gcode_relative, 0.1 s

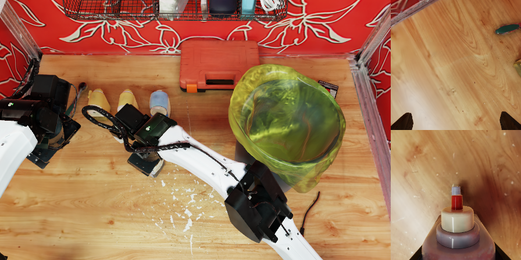R 329 132 62, 15 25 -96, 88 -48 1, 55. L 323 349 168, 22 38 -90, 87 -50 0, 80. Camera 12 -24 838, 46 3 -89, 2 -100 -2

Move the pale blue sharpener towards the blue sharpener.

T1 G91 G1 X0.3 Y0.4 Z-0.6 A0.0 B0.0 C0.0 S14.3
T2 G91 G1 X0.0 Y0.0 Z0.0 A-0.1 B-0.1 C0.0 S80.6
